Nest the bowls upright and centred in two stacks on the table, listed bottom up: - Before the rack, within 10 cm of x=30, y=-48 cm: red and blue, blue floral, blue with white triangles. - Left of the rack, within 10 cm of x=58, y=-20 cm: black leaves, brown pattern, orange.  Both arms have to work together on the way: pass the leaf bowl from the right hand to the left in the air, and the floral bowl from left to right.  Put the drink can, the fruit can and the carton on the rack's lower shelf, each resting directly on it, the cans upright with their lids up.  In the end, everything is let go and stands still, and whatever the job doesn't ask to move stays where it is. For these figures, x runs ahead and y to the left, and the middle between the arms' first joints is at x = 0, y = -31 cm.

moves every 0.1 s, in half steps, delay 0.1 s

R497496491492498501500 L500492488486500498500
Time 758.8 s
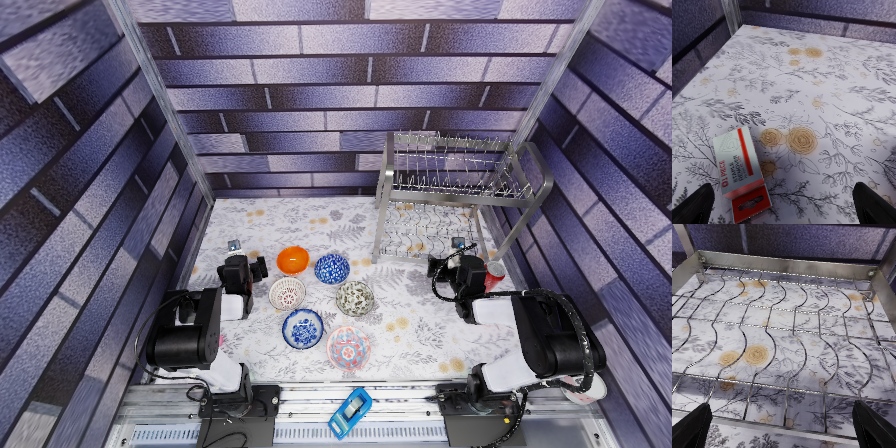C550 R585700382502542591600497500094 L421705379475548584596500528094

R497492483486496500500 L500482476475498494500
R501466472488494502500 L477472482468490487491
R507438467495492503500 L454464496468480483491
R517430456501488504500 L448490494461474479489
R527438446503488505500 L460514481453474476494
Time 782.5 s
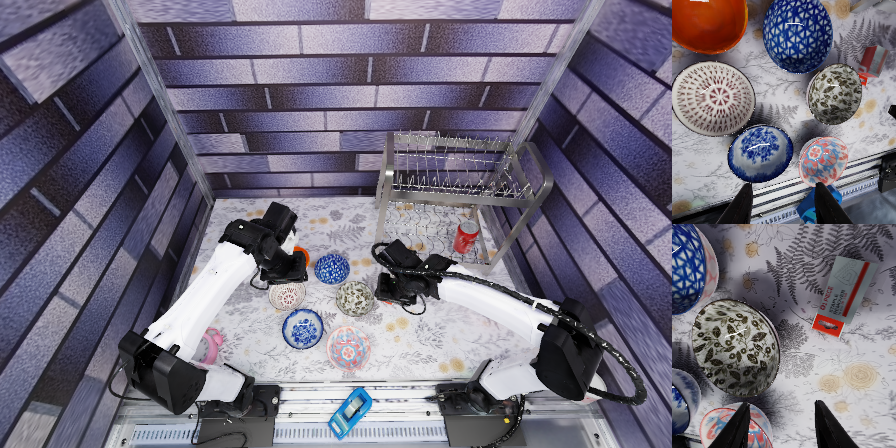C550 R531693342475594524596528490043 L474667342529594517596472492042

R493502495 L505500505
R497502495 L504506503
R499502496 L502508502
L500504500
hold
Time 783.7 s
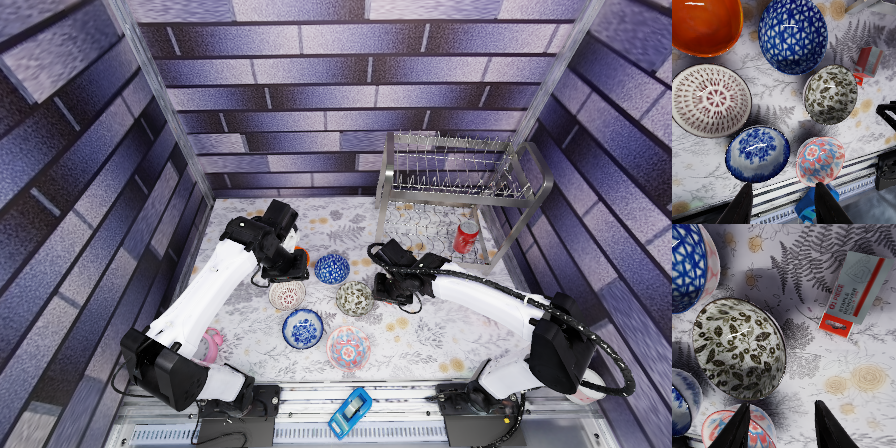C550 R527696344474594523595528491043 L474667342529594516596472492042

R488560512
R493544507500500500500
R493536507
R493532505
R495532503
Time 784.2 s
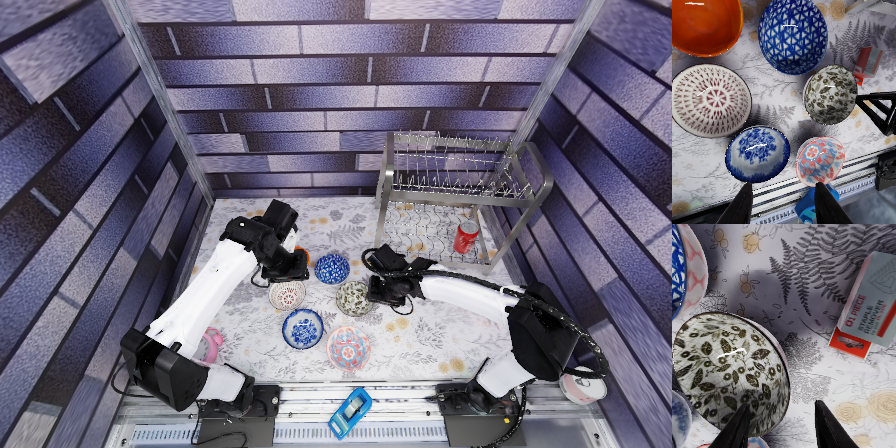C550 R526703346475594522596528491043 L474667342529594516596472492042

R500532500
R502532500
R502532498498500498500
R502532498
R503528496
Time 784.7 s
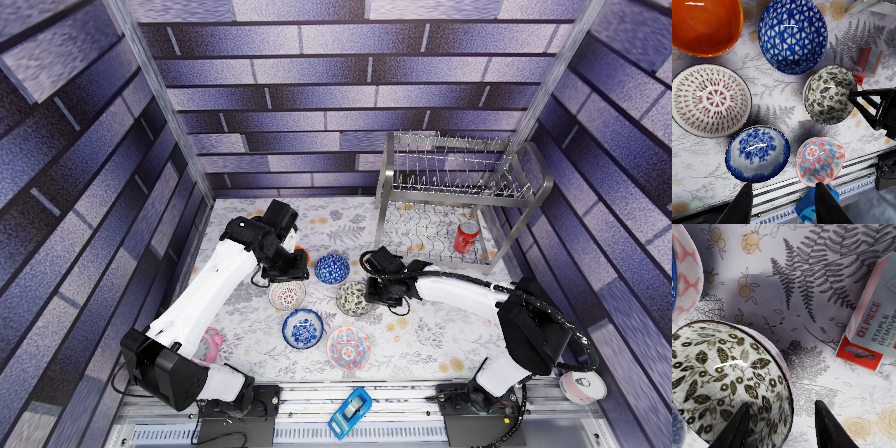C550 R525707347475594522596528491043 L474667342529594516596472492042

R505522497
R505518495
R507516495
R507518493
R509518493
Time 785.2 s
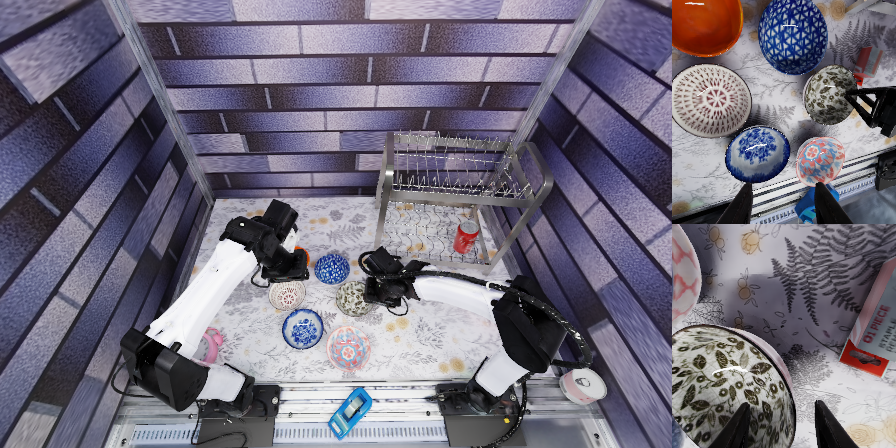C550 R524708347474594522595528491043 L474667342529594516596472492042

R507514493
R505508497
hold
hold
hold
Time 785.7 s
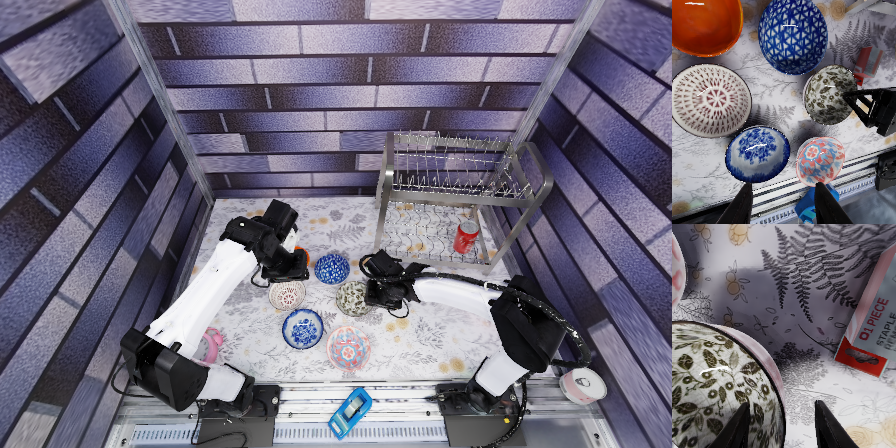C550 R525710346475594522596527491043 L474667342529594516596472492042

hold
R500500500500500500460
R500498500500500500460
R500498500500500500478
hold
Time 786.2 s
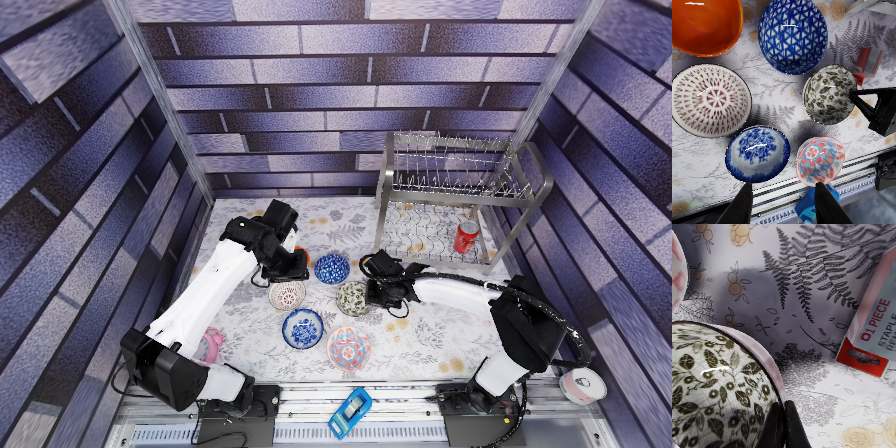C550 R525710347475594522596528491004 L474667342529594516596472492042

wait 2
R509478493497500495496
R516456488493500493496 L500502500
R520430479497502493496
R521408471502502498496
R497392469509500506496
R471384469513498510496
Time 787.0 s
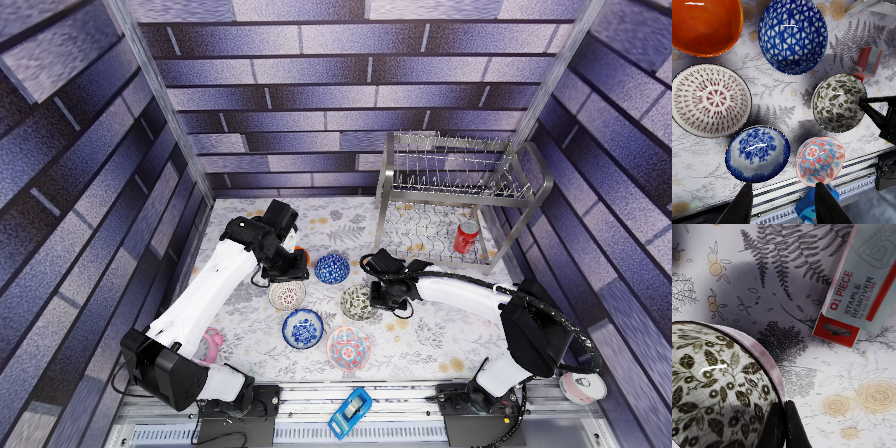C550 R529705341481597517597521490005 L474667342529594516596472492042

R462406482511500510496
R449422502509502510496
R444432519505506507496
R432432529507506507496
R432442529507506509496
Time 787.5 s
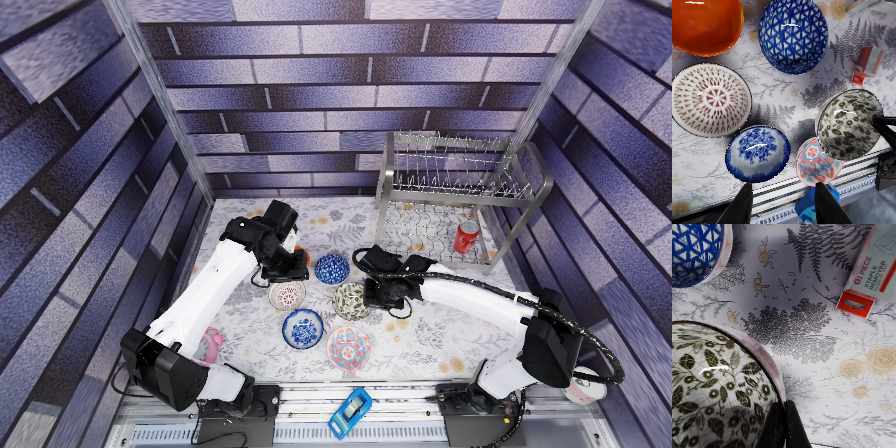C550 R519691339478596519597524493005 L474667342529594516596472492042

R446454522505504507496
R459460518503504505496
R463462518503504505496
R465464517505504507496
R469466515507504507496
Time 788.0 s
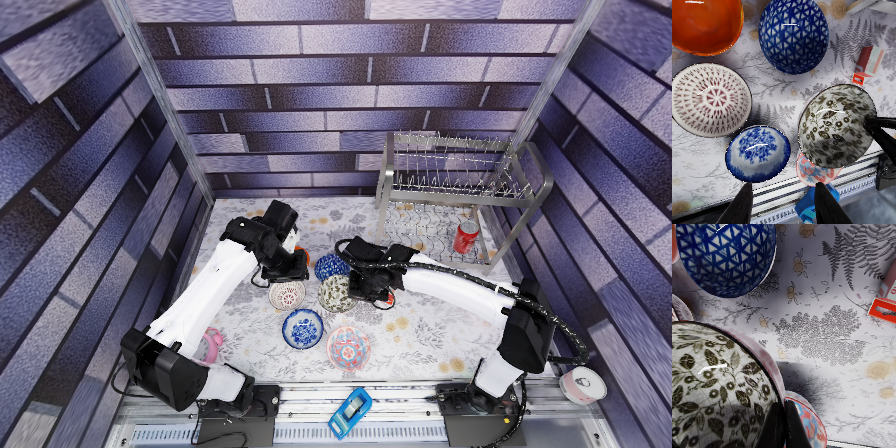C550 R512688341478596519597523492005 L474667342529594516596472492042

R471466514507504507496
R471466516507504507496
R469466517507504509496
R469466517507502509496
R475468516507502507496
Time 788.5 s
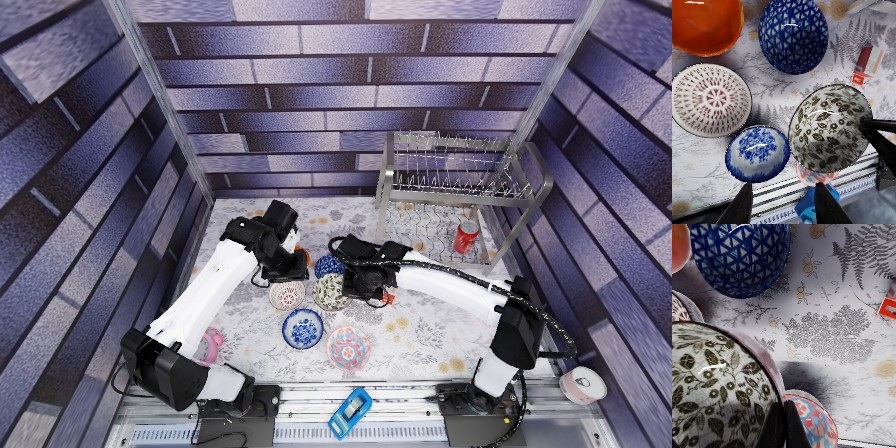C550 R508686341478596519597523491005 L474667342529594516596472492042

R479470515507502507496
R484472514507502507496
R486474512507502507496
R486474514507502509496
R484472514507502509496
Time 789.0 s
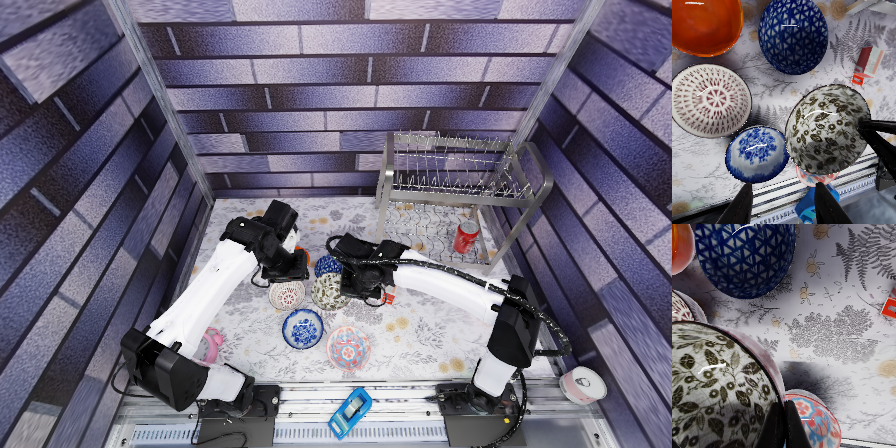C550 R508686341479596518597523491005 L474667342529594516596472492042

R486476512507502507496
R488482510505502507496
R495492505
R497496504
R498496502
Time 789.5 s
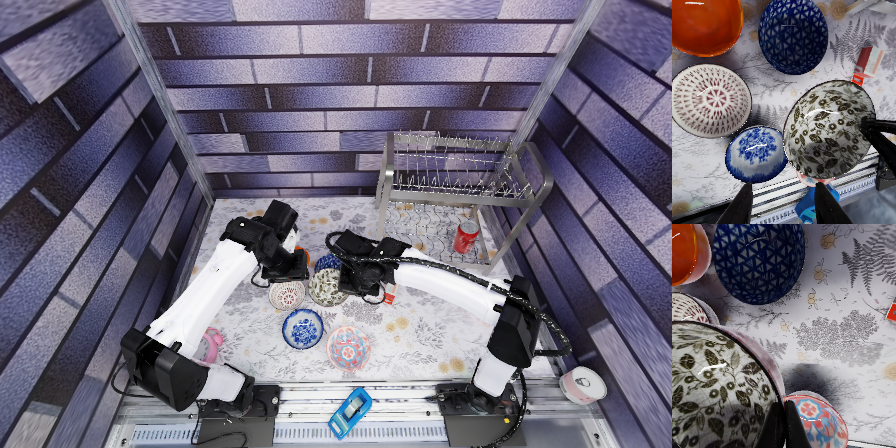C550 R506683343476595521596526491005 L474667342529594516596472492042

R498498502
hold
hold
hold
hold
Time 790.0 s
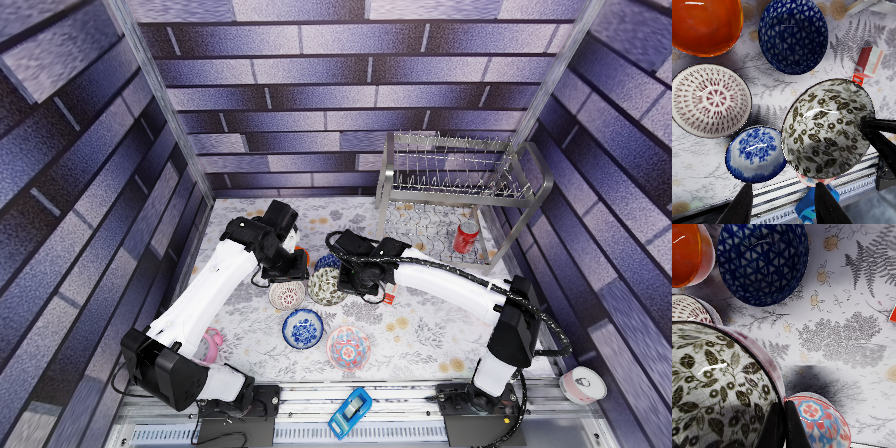C550 R506683343475595521596527491005 L474667342529594516596472492042

hold
L509522510502500500500
L517540517504500499500
L521546520
L521540520505498497500
L519530517505498497500
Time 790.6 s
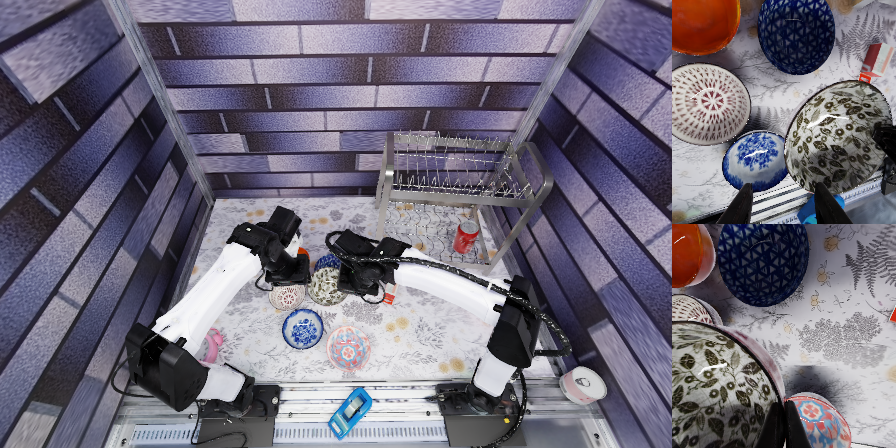C550 R505683343475595522596527491005 L476674343530594516595471491042

L516528515
L514524510
L513522510
L511522508
L509520508500498502500
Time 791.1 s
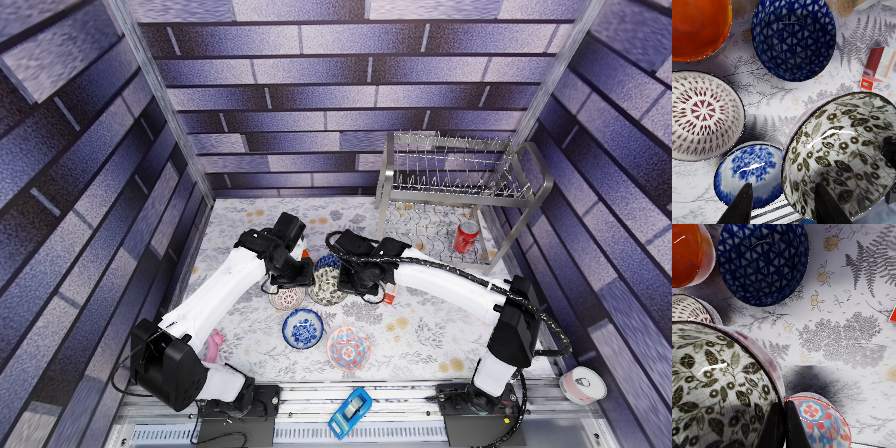C550 R506683343476595521596527491005 L478679344530594517595471491042

L509520508
L507518505
L505516505
L504510503
L504506503
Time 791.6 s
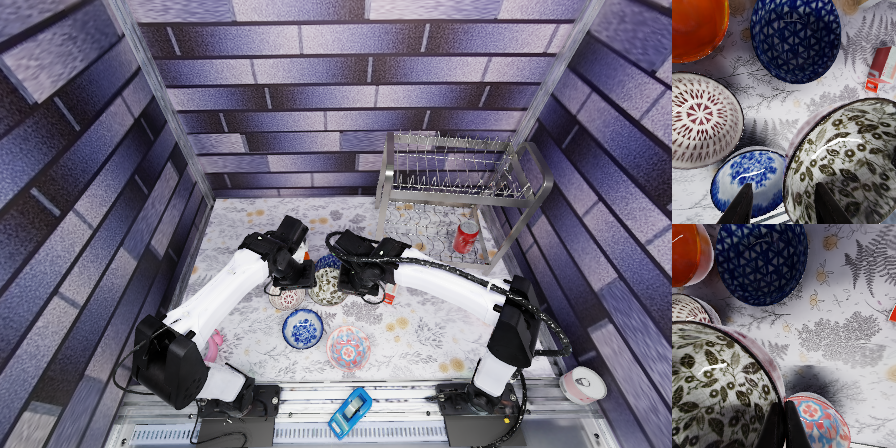C550 R506683343476595521596527491005 L478681345530594517595471491042

L504504503
L504504501
L504504501
L504504501
hold
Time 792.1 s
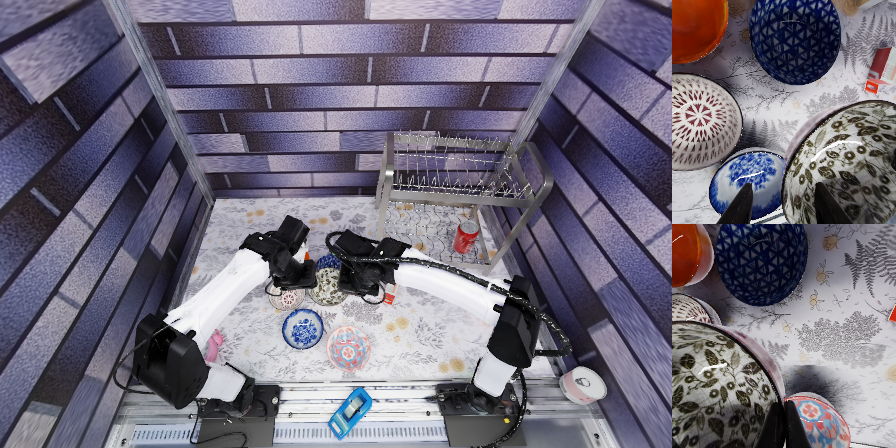C550 R506683343476595521596527491005 L479682345530594517595471491042

hold
hold
hold
L500500500498500500460
L500500500498500500460
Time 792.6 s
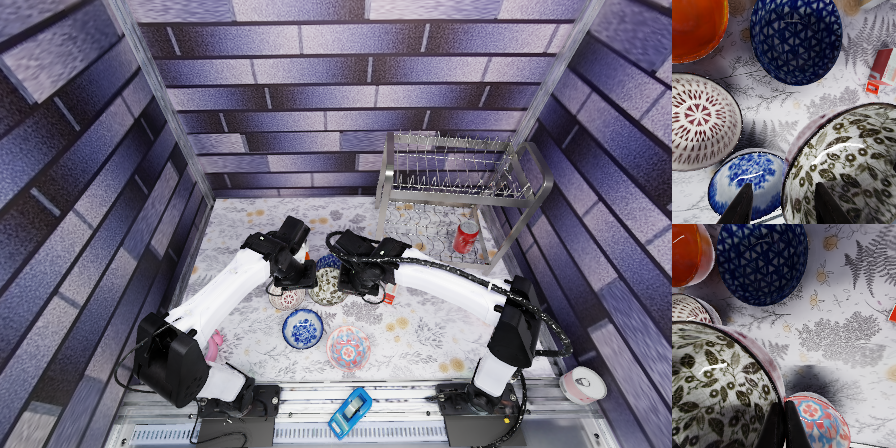C550 R506683343475595521596527491005 L479682345529594517596472492020

L500498500498500500480
hold
hold
hold
R500498500500500500532
R500498500500500500532
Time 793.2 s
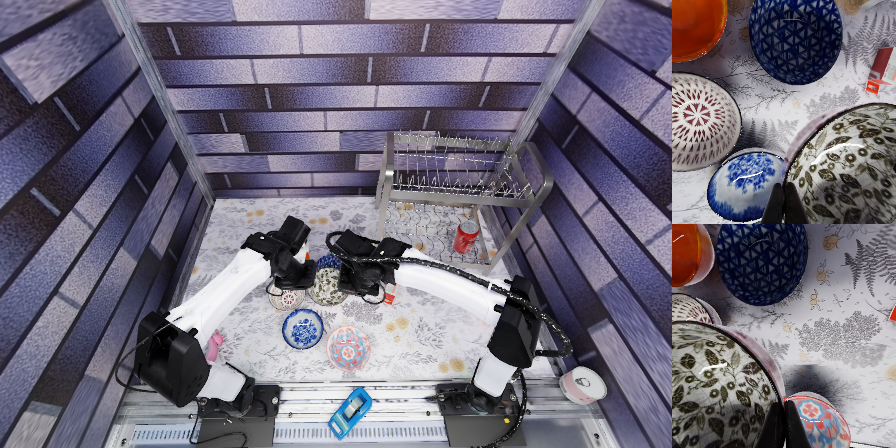C550 R506683343475595521596527491008 L479682345529594516596472492004

R500500500500500498524 L500496502
R502506498 L506488503505502495497
R502510498 L507486505507502495497
R502510498 L507486505507500495497
R519484493499502492500 L505486505507500495497
R534460487500506488500 L505486507507500495497
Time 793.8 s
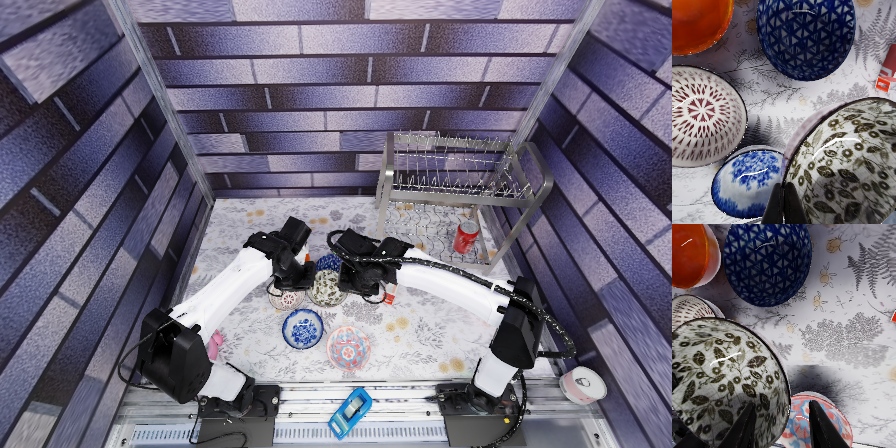C550 R506682343474594522595529491036 L478684344527595514596474493003

R534456487500506488500 L505488505505500495497
R555462489504518487505 L504492503
R573472486506528487505 L504496503
R590498484505538481509 L501500531
R600524484504544476506 L498502561501498496497
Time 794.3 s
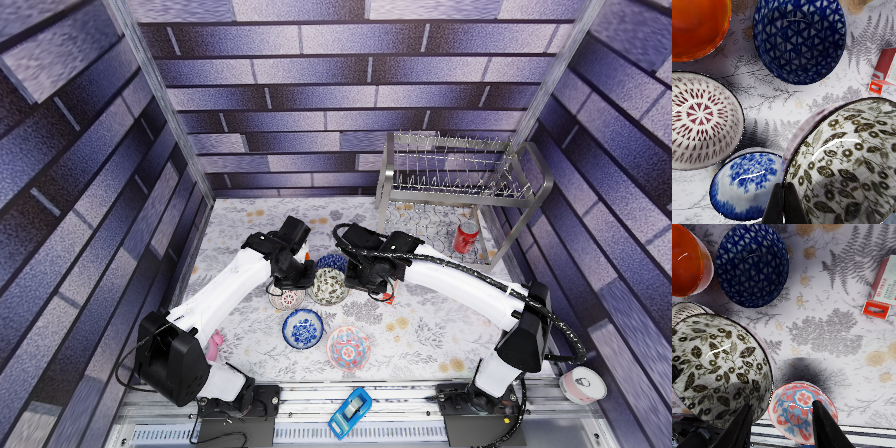C550 R512674342480595525595525483041 L479682345529594516596472492003

R579534489502534478500 L499506559
R570540491502532478506 L493520568496496499497
R566534495503532480506 L491526567494496501497
R574534492503534480500 L486524583494494501497
R578530493505534481506 L483524590495492503497
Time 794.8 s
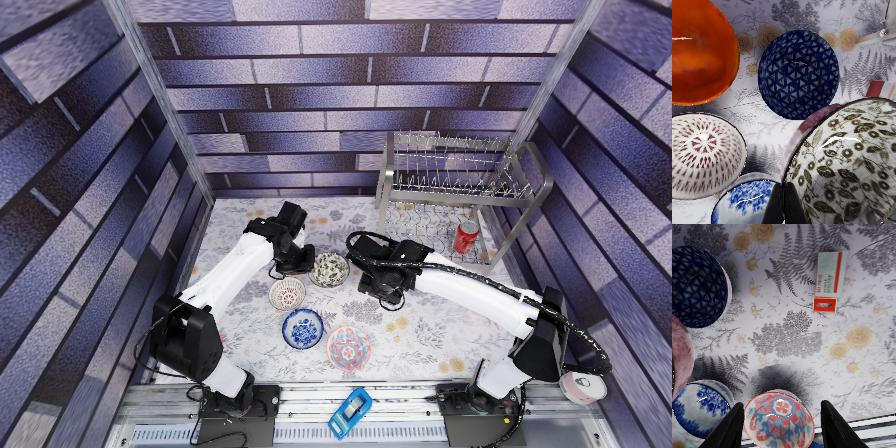C550 R525680339496596529592515463051 L478681360530593519595470498003

R583528491506534479506 L483524588495490503497
R584528492504534478500 L483524588496488501497
R568520495503528482500 L486524561494492501497
R572520494503528480505 L484528560493490503497
R579518491504530478505 L486532563493488503497
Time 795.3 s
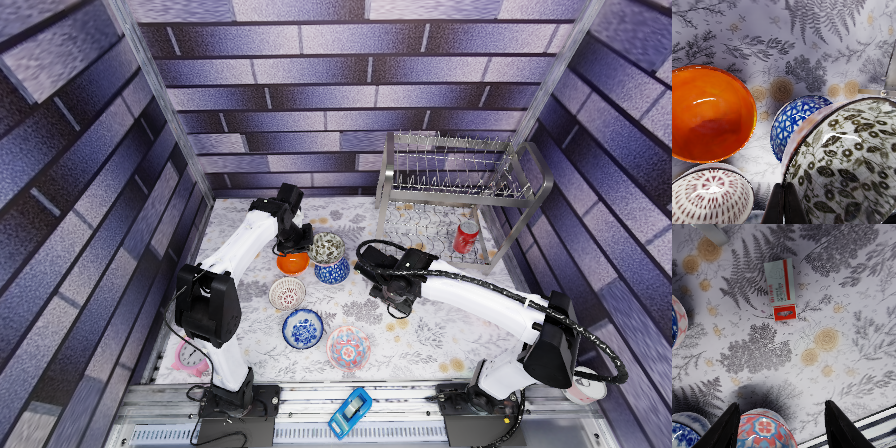C550 R535684337507595530585509449058 L476682377529593523595469504003

R593522487504532476500 L485534579491484503497
R577516490503526480500 L483536556491486503497
R581514489504526478506 L481544556489486504497
R585512488504528478506 L481552556489488504497
R600516484502532474500 L483556576491488505497
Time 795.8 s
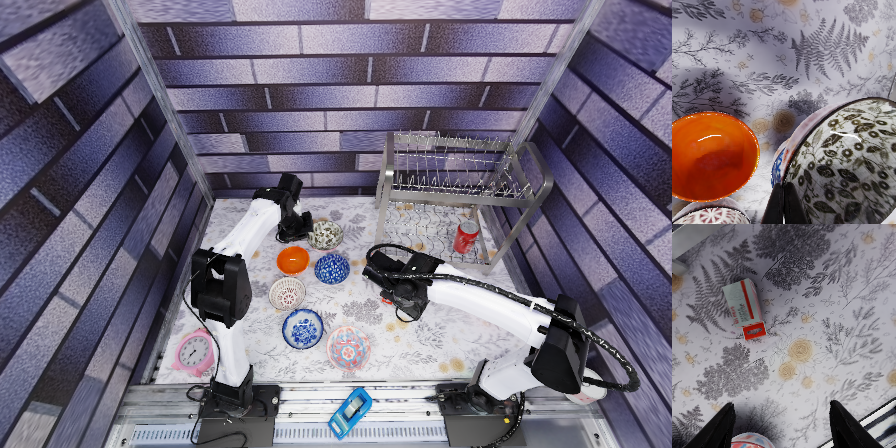C550 R544686336518594529578505437065 L475684389528593525595469509003

R583512487502524478500 L483556554491490505497
R582510485502524478505 L484562550493490507497
R586510482502524476505 L485564552495492505497
R601510478502528474500 L490568571497492506497
R586506482502522476500 L486564559497494506497
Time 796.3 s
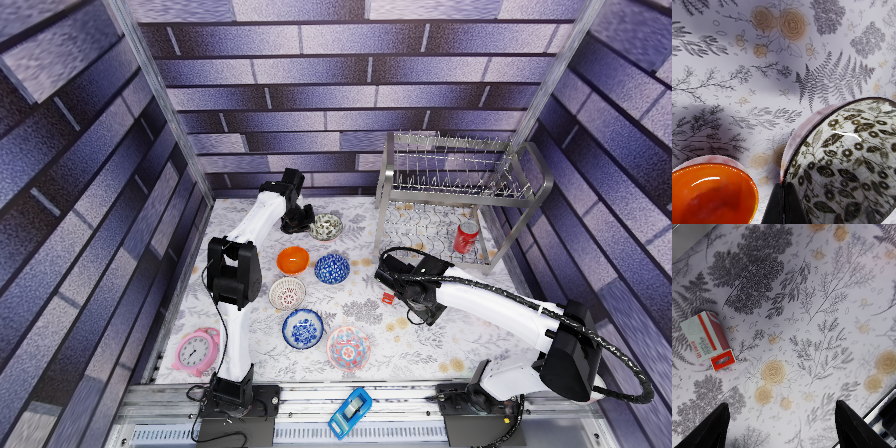C550 R556689334529592527567501426070 L475690401527593526594469513003

R592504481502524474500 L482576536493494505497
R601504478503526472500 L482582513491494507497
R609506475501530472500 L482584509491494507497
R616502472501530470508 L484588501489496506497
R616500472501530470508 L483592495487496508497
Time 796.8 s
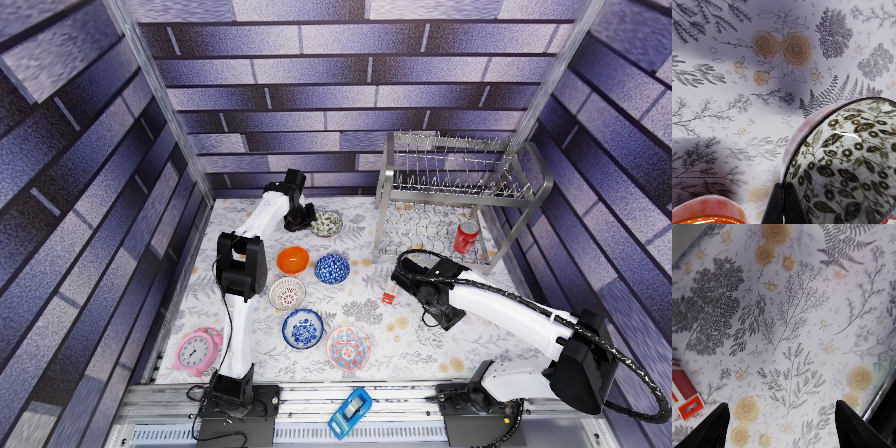C550 R572690332541588522552498414074 L475698408527592528594468514003

R614502472499528469505 L481588491487496508497
R614500470499528469505 L483572493489496506497
R615498468499528469505 L483560493491496507497
R613496468499526469500 L485552493491496507497
R611496466499526469500 L483550493491496507497
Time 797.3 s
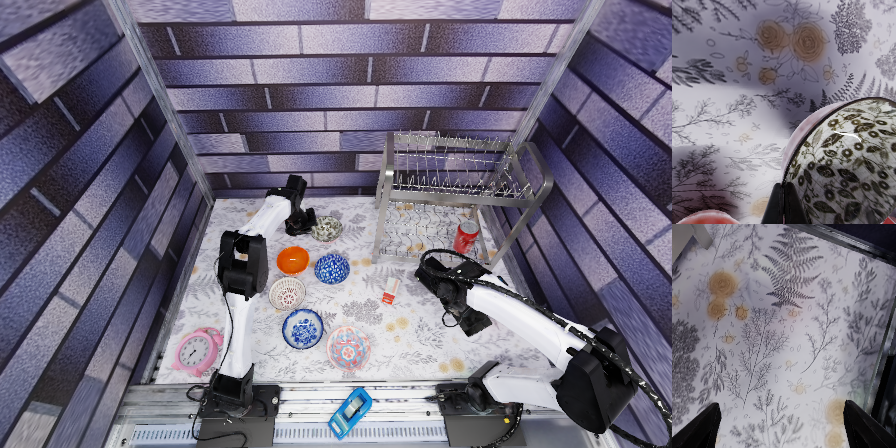C550 R589691329553584516534497406082 L475702408526593527594469514003

R609496465497524469500 L483550491489496506497
R605498467497522469500 L484550489489496506497
R603498466497522471507 L486546490489496504497
R601498466497522471507 L487534490491498505497
R595498465497522471500 L492516497
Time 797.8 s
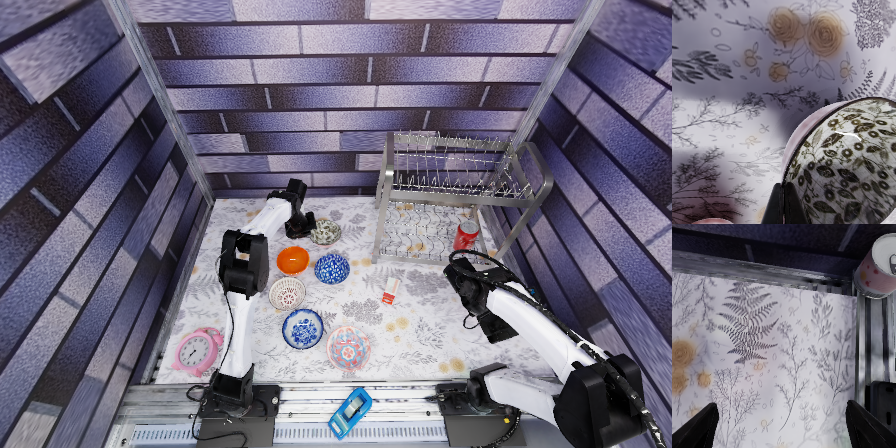C550 R610691323565576504509497400089 L473708407524594523594471517003

R593500463497522471500 L498502500
R592500460497522471500
R588498460496522473500
R582498455494522475500
R581500449492524476500
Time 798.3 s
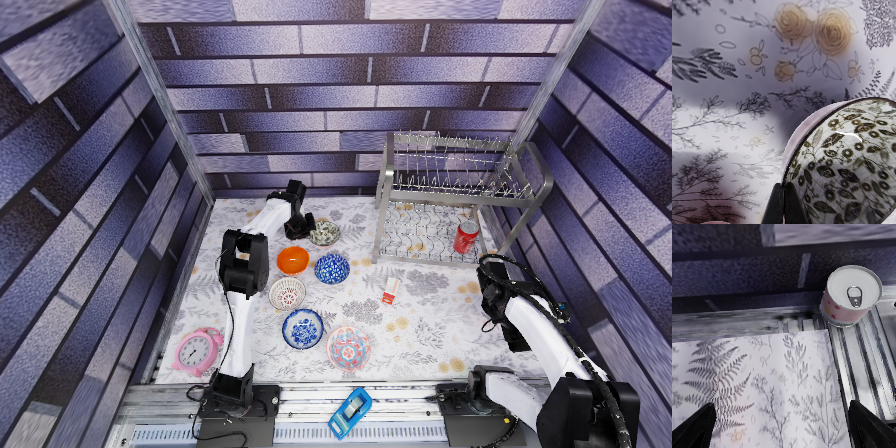C550 R624691317572569493490501400089 L473708407524594523594472517003

R576502446489522478500
R569504438487524478505
R561504437487522480505
R553504438487520482500
R541502450486514486500
